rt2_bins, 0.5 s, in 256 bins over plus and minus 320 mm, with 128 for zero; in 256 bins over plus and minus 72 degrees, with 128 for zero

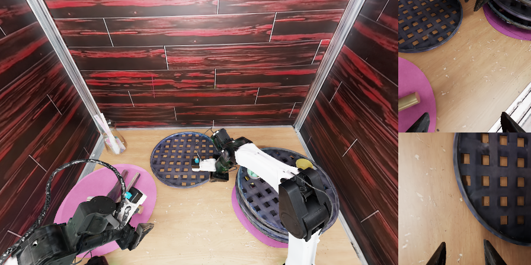R 350 -54 107, 12 38 -92, 99 -3 11, 41. L 139 167 203, 51 -50 -70, -64 -77 8, 76. Camera -75 -27 796, 70 3 -71, 2 -100 -3

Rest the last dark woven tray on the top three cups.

0 127 149 113 126 130 145 146 128 128 128 128 128 128 48
